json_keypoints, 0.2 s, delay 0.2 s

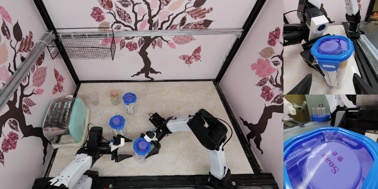R 147 58 93, -64 75 -14, 76 65 -2, 76. L 148 119 129, 6 -97 -23, -100 -4 -6, 72. Camera -124 55 875, 64 0 -77, -2 -100 -1
{"right": {"points": [223.9, -32.7, 110.3, 110.3, 26.7, 94.3, 183.6, 88.7, 92.4]}, "left": {"points": [141.4, 236.0, 157.1, 102.4, 117.4, 126.7, 194.1, 121.5, 132.3]}}

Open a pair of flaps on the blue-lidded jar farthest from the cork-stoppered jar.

{"right": {"points": [223.9, -32.7, 110.1, 114.8, 30.5, 94.1, 179.1, 84.9, 92.4]}, "left": {"points": [143.3, 235.9, 161.3, 104.5, 117.3, 130.9, 196.1, 121.3, 137.0]}}
